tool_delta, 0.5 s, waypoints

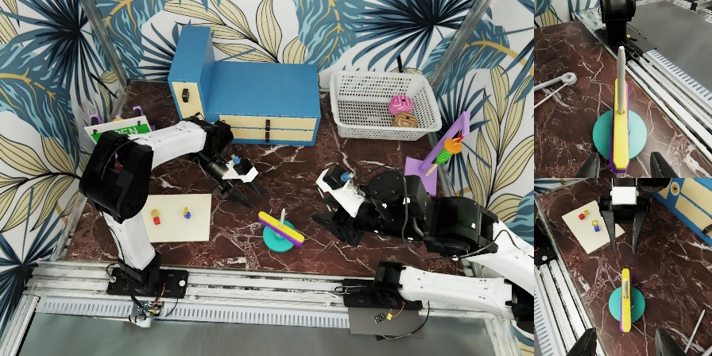R 128 572 273, -67 62 42, 54 1 84, 41. L -18 703 364, 76 40 -52, -55 -4 -83, 35. Camera 848, 2 86 52, 100 -2 0

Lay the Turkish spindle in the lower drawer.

R499500500501499500501 L500498497500499500501
